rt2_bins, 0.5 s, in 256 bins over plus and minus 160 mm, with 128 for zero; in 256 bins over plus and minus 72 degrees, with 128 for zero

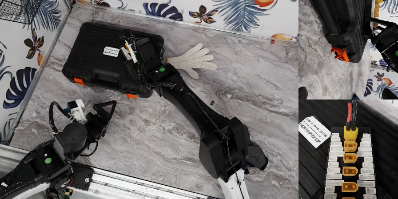R 459 147 100, 54 48 -69, 68 -73 3, 61. L 238 183 114, 85 -31 -43, 35 -27 90, 93. Camera 93 9 752, 32 8 -94, 23 -97 0

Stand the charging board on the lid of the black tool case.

0 129 128 128 128 128 128 122 128 127 128 128 128 128 0
